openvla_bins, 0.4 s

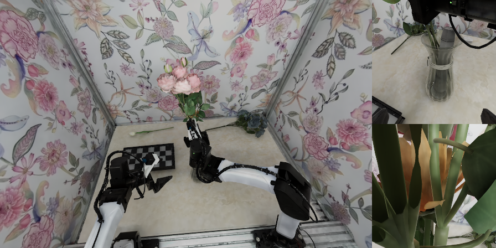R 51 13 713, 5 -74 67, 96 -14 -24, 4. L -93 193 665, 83 -19 52, 52 60 -61, 95. Camera 832, -3 -69 -72

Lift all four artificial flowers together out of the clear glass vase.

128 128 127 129 127 128 0 128 128 128 128 128 128 255
